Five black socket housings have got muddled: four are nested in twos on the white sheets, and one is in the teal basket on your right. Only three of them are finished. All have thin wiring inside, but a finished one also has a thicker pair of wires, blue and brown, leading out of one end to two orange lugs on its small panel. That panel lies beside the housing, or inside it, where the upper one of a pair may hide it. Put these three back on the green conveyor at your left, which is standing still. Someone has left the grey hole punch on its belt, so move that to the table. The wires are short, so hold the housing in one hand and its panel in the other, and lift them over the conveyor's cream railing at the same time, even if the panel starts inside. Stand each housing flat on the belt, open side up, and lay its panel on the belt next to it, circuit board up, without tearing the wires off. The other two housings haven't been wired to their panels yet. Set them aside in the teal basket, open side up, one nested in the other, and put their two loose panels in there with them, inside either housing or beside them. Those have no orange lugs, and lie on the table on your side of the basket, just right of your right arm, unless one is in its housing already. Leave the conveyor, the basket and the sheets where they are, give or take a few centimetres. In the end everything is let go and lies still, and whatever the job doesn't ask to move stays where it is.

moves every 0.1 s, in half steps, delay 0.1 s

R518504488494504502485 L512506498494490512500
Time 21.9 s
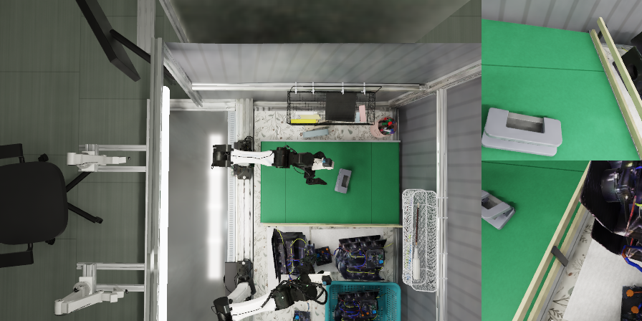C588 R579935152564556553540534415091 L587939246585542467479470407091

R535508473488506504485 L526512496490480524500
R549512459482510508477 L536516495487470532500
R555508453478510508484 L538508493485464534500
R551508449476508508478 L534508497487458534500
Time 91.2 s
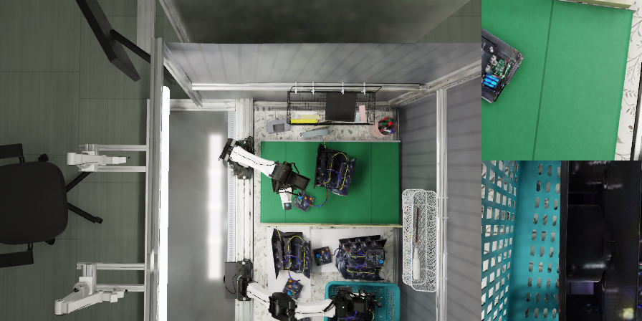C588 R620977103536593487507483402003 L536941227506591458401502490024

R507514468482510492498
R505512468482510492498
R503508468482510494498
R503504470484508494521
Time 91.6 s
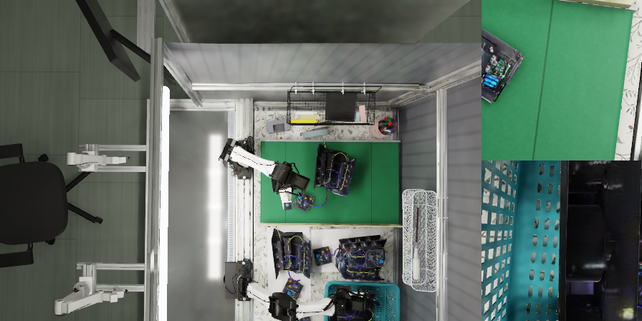C588 R621980103537592487507483402005 L536941227506591458401502490024

R504500474486508496521
R500502482490506498515
R488510490496504504500
R482514496498502508500
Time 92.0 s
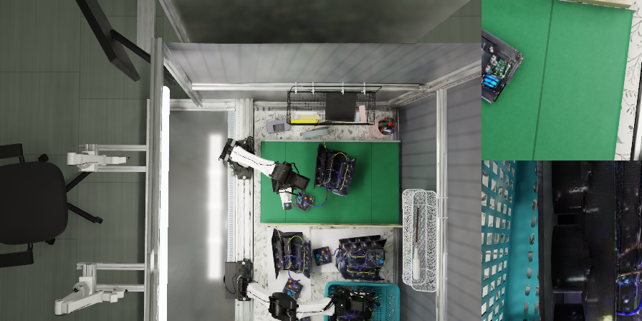C588 R623979103541590486506482402022 L536941227506591458401502490024

R480516502502500510500
R480518504504500510500
R480518500502500510500
R478518494498502510500
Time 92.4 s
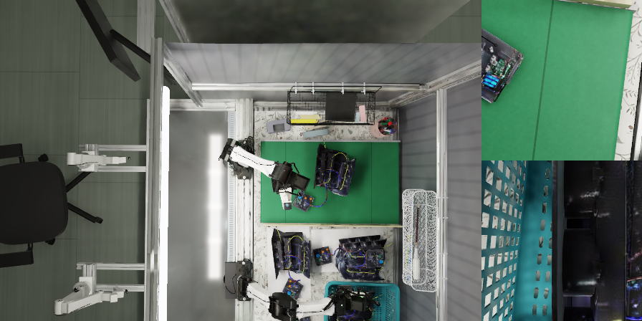C588 R623979105542590490507486401022 L536941227506591458401502490024

R478516490496504510500
R478516488494504510500
R478516488494504510500
R478516486494504510500
R478516488494504510500
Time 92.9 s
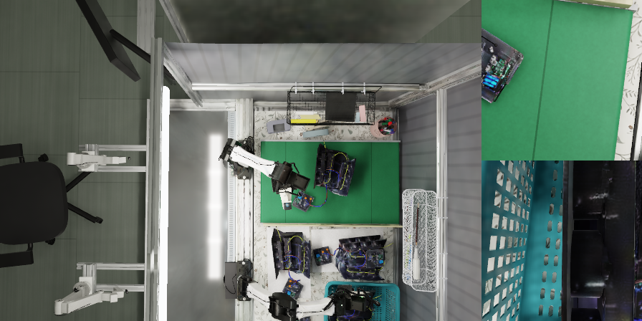C588 R623980105541591491508486401022 L536941227506591458401502490024

R480516490494504510500
R484514492496504508500
R488512492496502506500
R492510496
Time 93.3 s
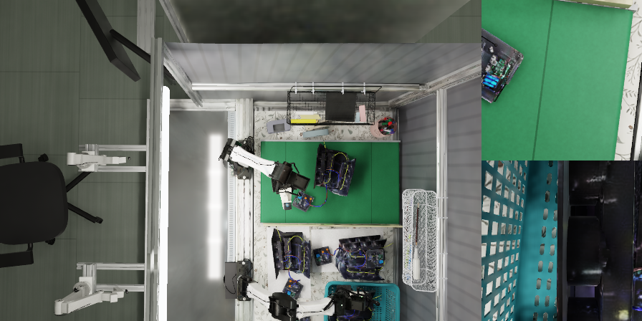C588 R621981104538592488507485401022 L536941227506591458401502490024

R496506498
hold
hold
hold
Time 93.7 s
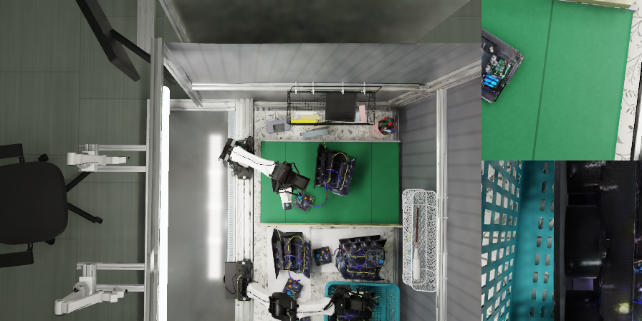C588 R620982104537592488507484402022 L536941227506591458401502490024

R504484504 L502502486502500500500
R504468506 L503504472506502500500
R502440510 L505508446510500498500
R504414516 L513512430514496496500
R502424516 L515510446514492494500
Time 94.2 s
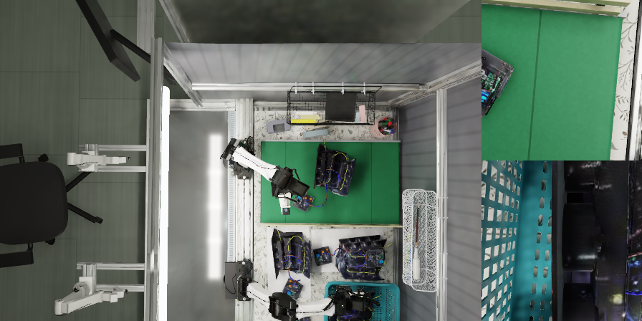C588 R621976104536592488507484402022 L533942219501592461400500496024

R480436512502504500509 L519510446514488492500
R460448507504506504509 L517510440514486488500
R448448503506510504505 L513512426514488488500
R460454503504508502500 L515510444510488488500
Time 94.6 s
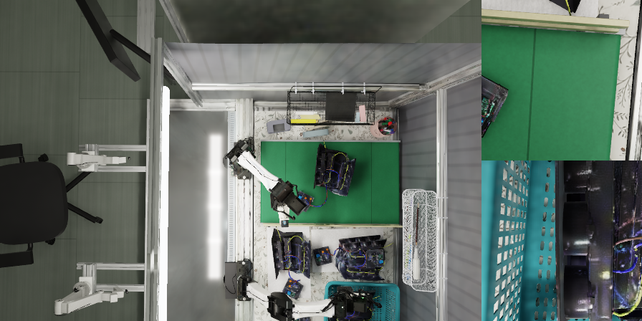C588 R617968105535593488505485401031 L532944208502594467400501497024

R444476499506510504514 L519510446510486488511
R428500495508514510514 L515510442510486486511
R410512492510518512507 L511512426512488486506
R438504495508514506500 L513512446510490488500
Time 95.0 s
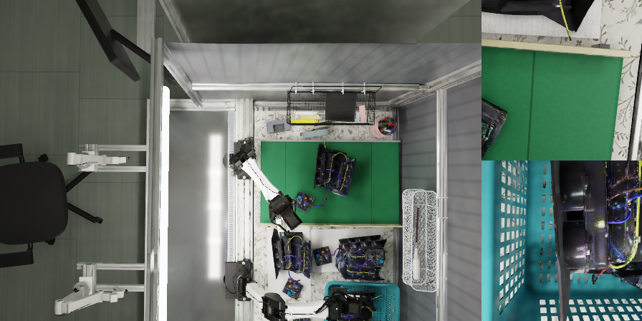C588 R606967105531594488500487401044 L531946197505596472400504496034

R438502491510514504507 L515512452510488488500
R436506491512516504507 L511512450508488486500
R420514492512518506500 L507514436510490484500
R444506495510514502500 L507514450508492486500
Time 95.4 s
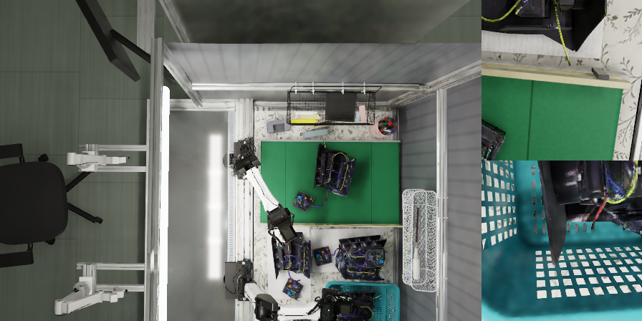C588 R594969103525596488492490401051 L530948188508597476400507495034

R446506497510514502500 L511516450508490486500
R440510495512516502500 L509516450508488486500
R422518493514518506500 L507516436508490484500
R442510495512514502500 L503516452508492488500
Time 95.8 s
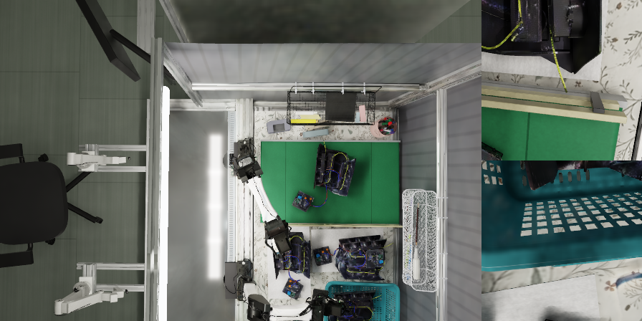C588 R583971101521597490485493401051 L529951178511597479401510494034

R446508499510514502500 L505520456510490486500
R438514499512516504500 L505520454510490486500
R422520495512518506500 L503522444510490484500
R440514497510514504500 L501522460510492486500
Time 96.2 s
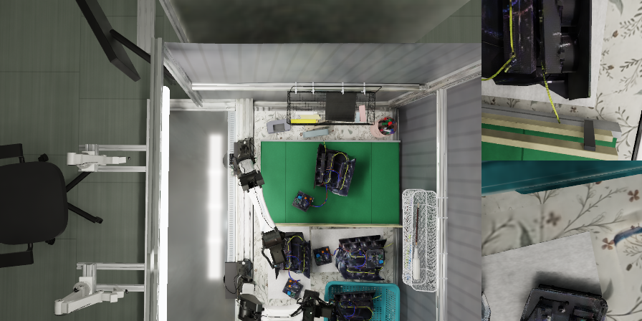C588 R572974100518598491477496403051 L527953168515597481401513493034

R440514499510514504500 L501526466512492486500
R440516501512514506500 L503524468510490486500
R434520501512514508500 L501524462510492486500
R442514501510512506500 L501526470510492486500
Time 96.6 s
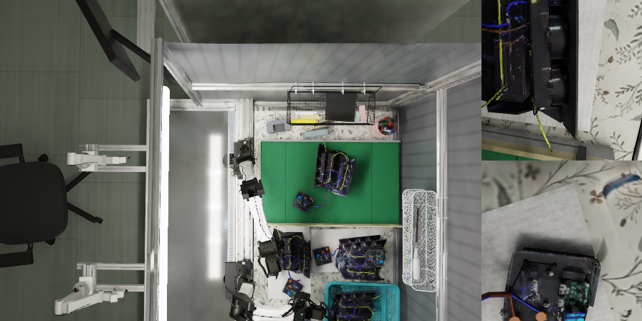C588 R562976098516599493469498405051 L525957160518597484402517492034

R460510505510508504500 L506520484510492488500
R466510507508508504500 L508516492510492488500
R470510507508506504500 L510512492508494488500
R470512507508506506500 L508514492508494488500
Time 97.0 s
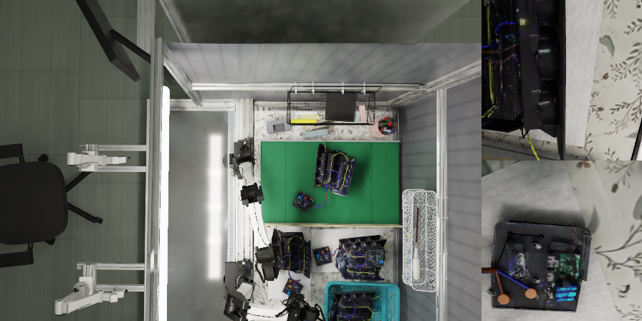C588 R556977098515599494465499406051 L523959156520597485402519491034

R476510506508506504500 L508516496508496490500
R478508506508504504500 L508516496508496490500
R478508506508504504500 L510514496508496490500
R478508506506504504500 L510512496508496488500
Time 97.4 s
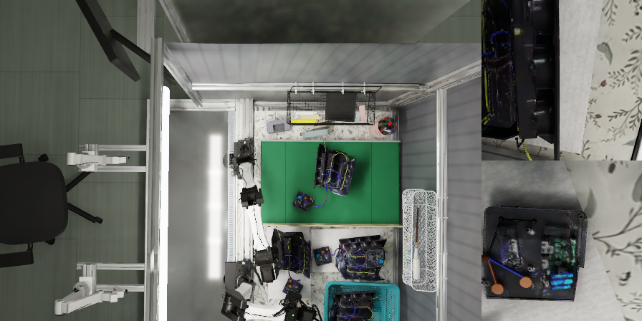C588 R553978098514599495463500407051 L522961154521597486402520491034

R478508506506504504500 L508514496508496490500
R484506508506502504500 L510512502508496490500
R488504506506502502500 L512510506508496490500
R494502506506502502500 L514506508506496490500
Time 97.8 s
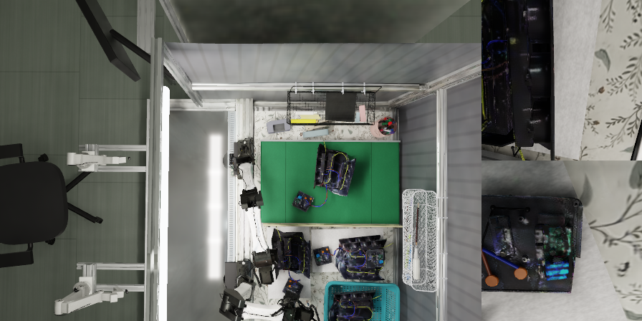C588 R551979098513599495461501408051 L522962153522597487403521491034

R494502506506500502500 L514506508506496490500
R496502506506500502500 L512506508506496492500
R494502506506500502500 L512506506506496492500
R496502506 L510506506506498492500
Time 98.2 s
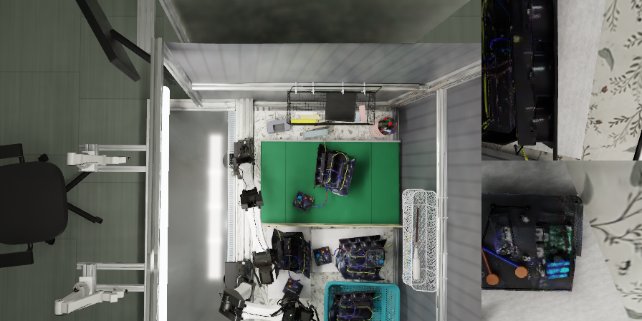C588 R551979098513599496461502408051 L523962153523597488403522490034

R496502504 L508506504504498494500
L504502502
hold
hold
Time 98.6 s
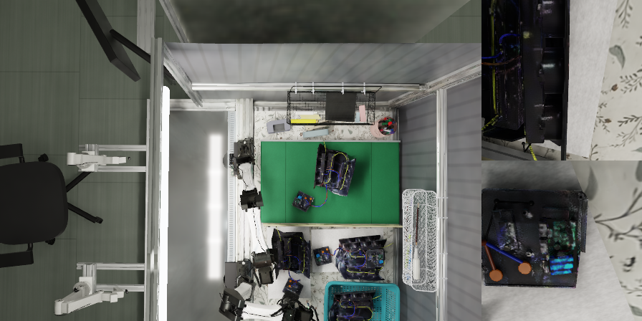C588 R550979098512599498461503408051 L524962154526596490404525490034

hold
hold
R514520496500496502500 L508520492
R526540494500494502500 L518538486500500504500
R534562491500492504500 L524562480
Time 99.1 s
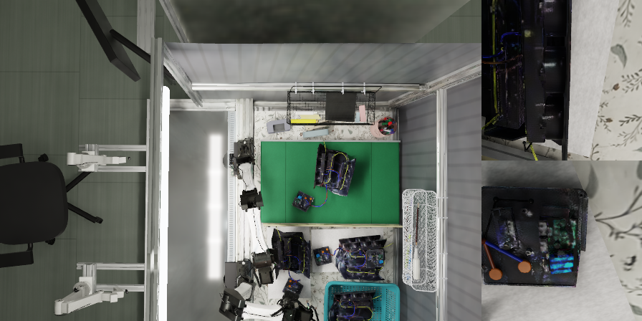C588 R550981098510599499461503408051 L524963153526596490404525490034

R540568491500490500500 L526574478
R542558491498492496500 L528570479
R536546491498494492500 L524556480496500504500
R530538493498496490500 L516544482494502504500
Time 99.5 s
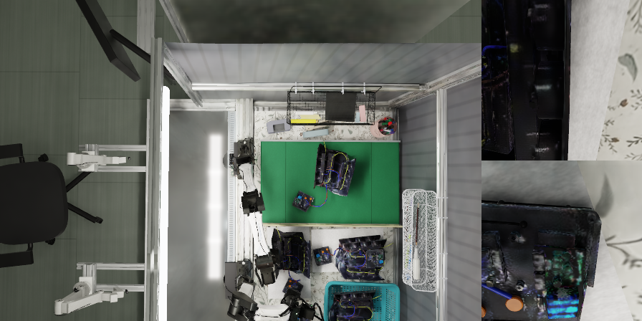C588 R554992098507600500464502407051 L527975152526596493404525490034

R522532496498496492500 L512538486494502504500
R520526496498498494500 L508532492494502504500
R518520496498498494500 L510524492494502504500
R516520496 L510518494494502502500
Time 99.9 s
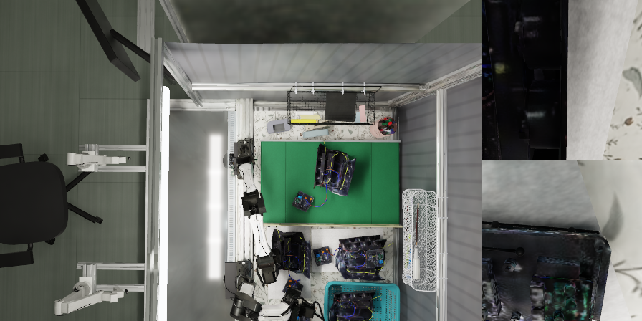C588 R554996098508600499465502406051 L527980151525597493404525490034

R512520498 L510514494494502502500
R510518498 L508512496494502502500
R510516498 L508510496494500502500
R510516498 L510508496494500502500
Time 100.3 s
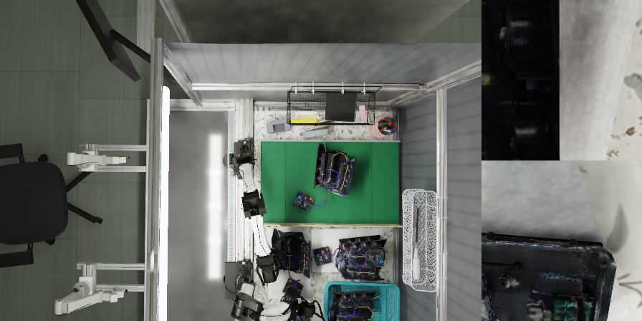C588 R555998098509600499465503406051 L527983151525596493404525490034

R508514498 L510502498494500502500
R508510498 L508498498494502502500
R508506498 L508496500
R508504498 L508494500
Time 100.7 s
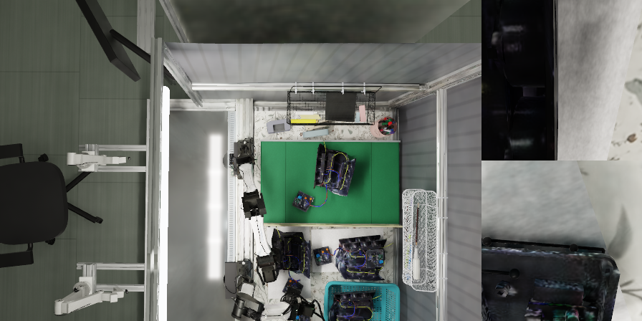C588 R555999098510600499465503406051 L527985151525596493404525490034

R506504498 L508492500
R506504498 L508490500494500502500
R506504498 L506486498
R504502498 L504484498
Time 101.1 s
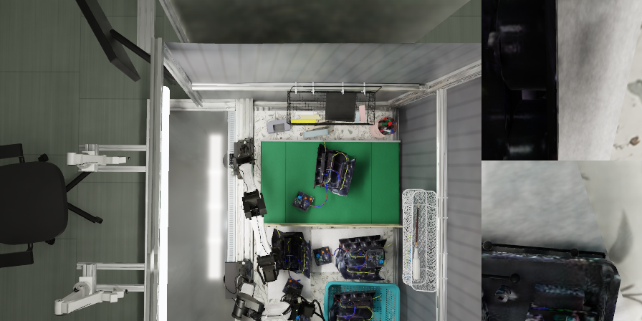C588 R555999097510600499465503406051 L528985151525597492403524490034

L502486498
L500488498
L498494498
hold
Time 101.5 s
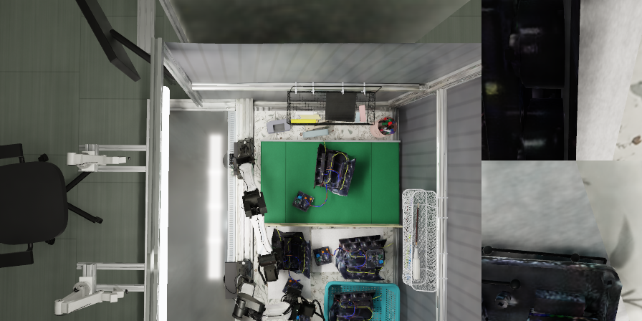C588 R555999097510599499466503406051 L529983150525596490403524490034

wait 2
R500506500
R500512500
R500516500
R498520502
R498518502500500502460 L498500500502500500466
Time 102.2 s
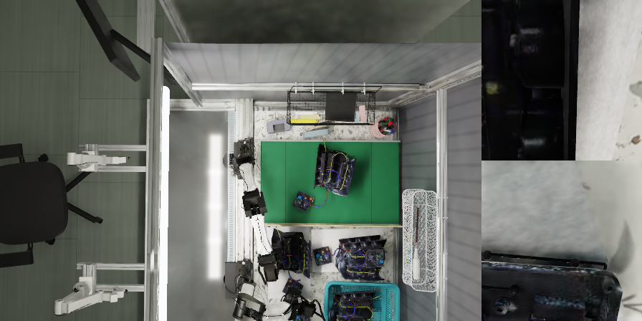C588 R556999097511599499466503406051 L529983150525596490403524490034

R498518502500500502460 L498500500502500500466
R494518496498500504466 L498500500502500500487
R490520498498500504474
R490520498498500504474
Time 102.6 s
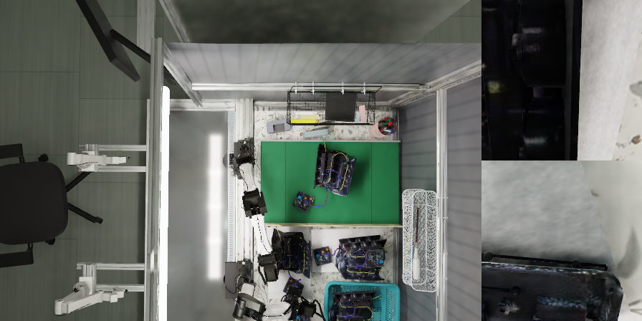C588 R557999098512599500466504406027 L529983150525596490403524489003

R490520498498500504474
R490520498
R490520498
R494504498 L504486496
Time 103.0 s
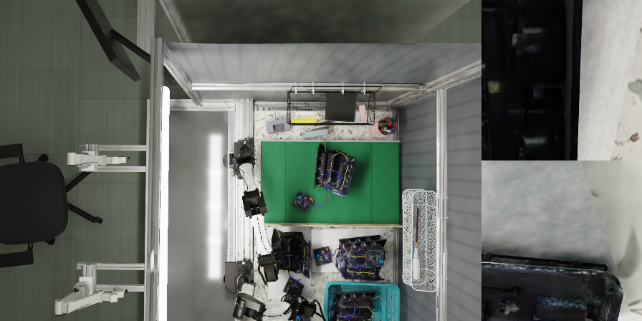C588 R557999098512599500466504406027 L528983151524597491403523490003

R496488498 L504468494498500500498
R498452496 L504434492496500498498
R504418496 L506404492492500496498
R504394496 L508388494490500492498
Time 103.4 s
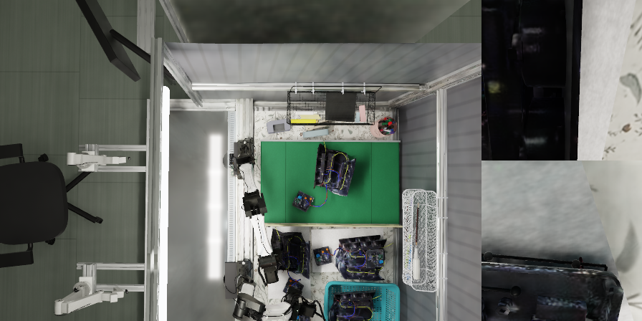C588 R558994097511599500466504406027 L528974149522597490403521490003

R494388498 L510390502490500492498
R478410502 L506418512496500492498
R470432505500500508490 L506444516500500494498
R472458505500500508490 L506474512504500494498
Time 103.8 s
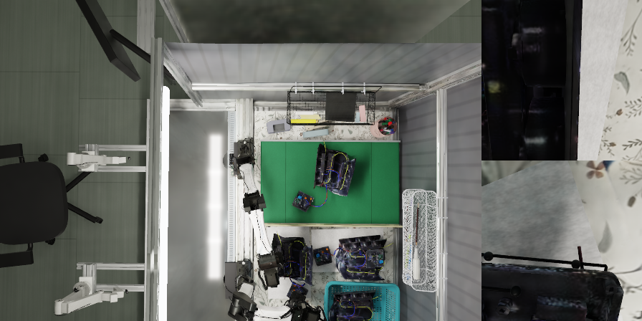C588 R559982097513599500466504406027 L527961149523596485403521489003

R480474502498500506490 L508488506502500494498
R488480500 L510494500500500494498
R496482498 L512492496496500492498
R500482498 L512490492494500492498
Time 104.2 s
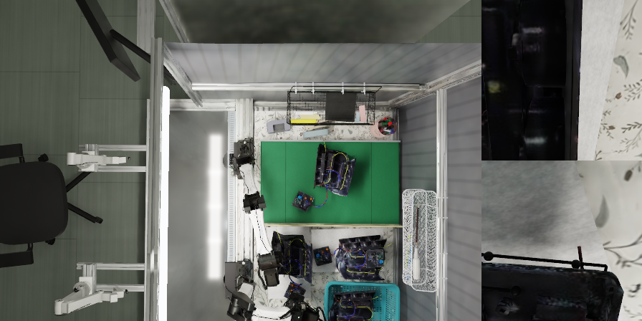C588 R556981098509600501466504406027 L527961151522597489403521490003

R502480498 L512490490494500492498
R502482498 L512488490494500492498
R502488498 L512488490494500492498
L512490492494498494498
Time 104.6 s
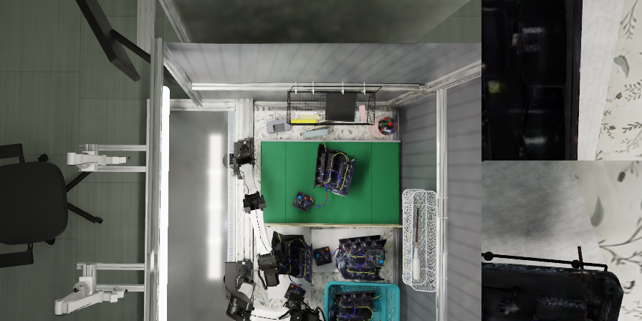C588 R556978097511599499466503406027 L527961151523597488403522490003

L510490494496498494498
L506492496
L504492500
L502492500
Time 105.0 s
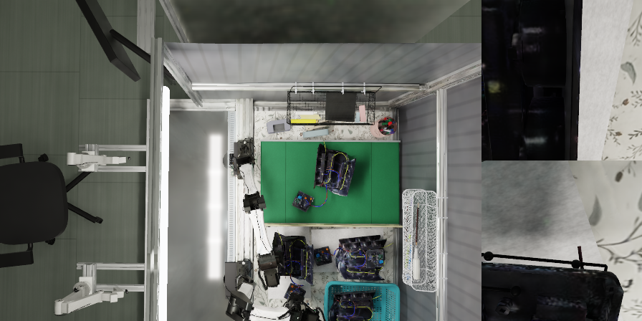C588 R556978097510599499466503406027 L528960150525596487403524489003

L500494498
L500494500
hold
hold
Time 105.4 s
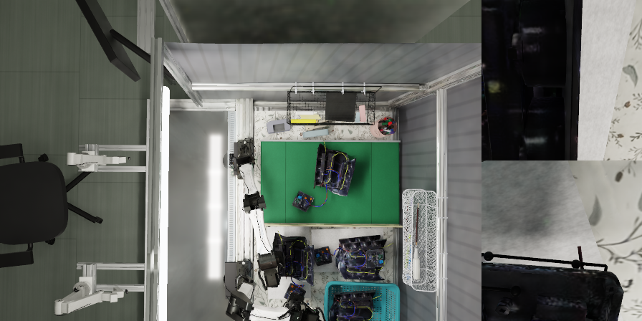C588 R556978097510599499466503406027 L529959150526596486404524489003

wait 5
R504492520 L498482524500502500498
R509482538502498500490 L497462546500504500498
R507482538 L497460546
R501480540 L499440554494506498498
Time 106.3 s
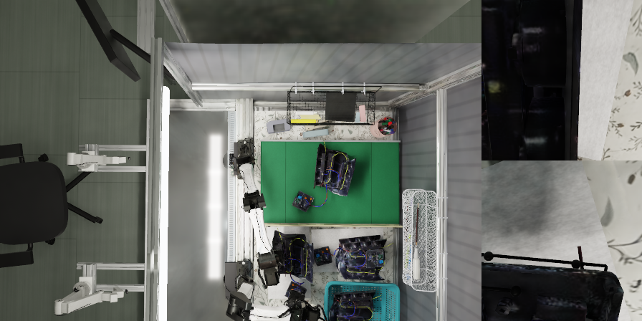C588 R558976102512599499468503405027 L528957155525596488403524490003

R495480546502502502490 L499436562494508498498
R495474556 L497442576496508498498
R495478540 L499456554496506500498
R491476536502504500490 L497464556496508500498
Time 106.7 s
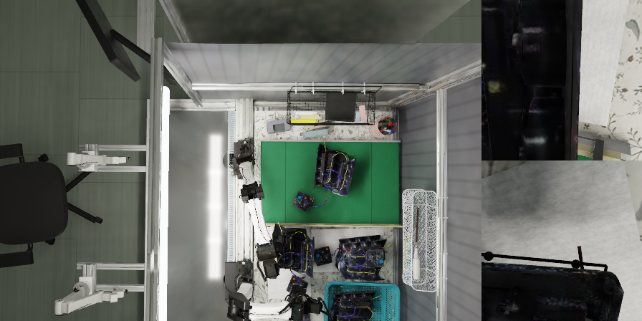C588 R559973110512599501471504404027 L527949165526596486404525492003

R487476540 L495470560498508500498
R485470550502502500490 L491472578500510500498
R489476538 L493472556498508500498
R487476536 L493472560496508500498
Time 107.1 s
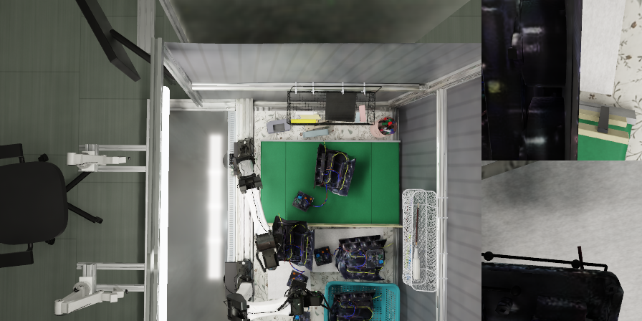C588 R558969117512599502473505404027 L526944175527595486404526495003

R485474540500504500490 L493480564496508500498
R483470552 L492488582500508502498
R485476536 L495488558498508502498
R485476534500506500490 L495490556496508502498
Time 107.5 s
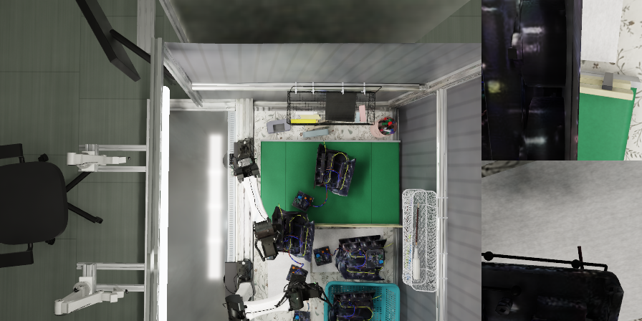C588 R557965125513599503474506404027 L526940187527595485404527496003

R485474536500504500490 L493500562498510504498
R485468550 L492506580500510504498
R489476536 L493502556498508504498
R489480536500504502490 L493502554498510504498
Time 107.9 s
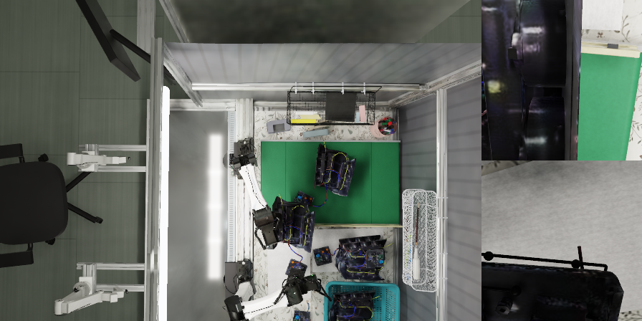C588 R556960133515599505476509403027 L526939199528595485404528498003

R489482540 L493512558498512506498
R489476554498502502490 L493522574500512508498
R491484542 L493516554498510508498
R491486542498504502490 L489514550496512506498
